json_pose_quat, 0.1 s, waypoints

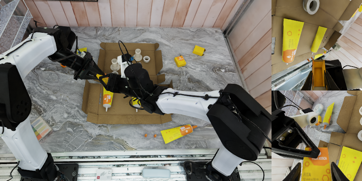R 333 103 133, 49 78 -38, 31 -57 -76, 52. L 353 128 133, -13 -76 -64, 46 -62 64, 20. Camera -5 8 702, 45 -3 -89, -2 -100 3
{"right": {"position": [0.333, 0.103, 0.133], "rotation": [0.465, -0.832, -0.016, -0.303], "gripper": 0.052}, "left": {"position": [0.353, 0.128, 0.133], "rotation": [0.395, 0.885, 0.190, -0.158], "gripper": 0.020}}

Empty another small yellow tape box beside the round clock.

{"right": {"rotation": [0.465, -0.831, -0.015, -0.306], "gripper": 0.066}, "left": {"position": [0.353, 0.127, 0.134], "rotation": [0.398, 0.883, 0.190, -0.159], "gripper": 0.019}}
